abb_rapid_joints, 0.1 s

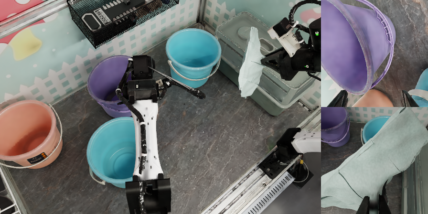R joints 7 57 94 -77 -1 -1, 218 -274 379, 78 11 -62, 15 -99 1, 9. L joints -34 120 127 -68 -14 70, 441 60 225, 54 -7 -84, -83 13 -54, 56. Camera 7 286 962, 41 -32 -86, -62 -79 0
T_ROB_R: MoveAbsJ [6.7,56.6,94.5,-76.6,-1.4,-1.2], vmax, fine, tool0;
T_ROB_R: g_MoveTo 8.7;
T_ROB_L: MoveAbsJ [-34.2,119.6,127.4,-68.0,-13.6,69.6], vmax, fine, tool0;
T_ROB_L: g_MoveTo 56.1;

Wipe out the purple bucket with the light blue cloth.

T_ROB_R: g_MoveTo 0.0;
T_ROB_L: MoveAbsJ [-34.1,119.9,127.6,-67.9,-13.5,69.7], vmax, fine, tool0;
T_ROB_L: g_MoveTo 56.9;
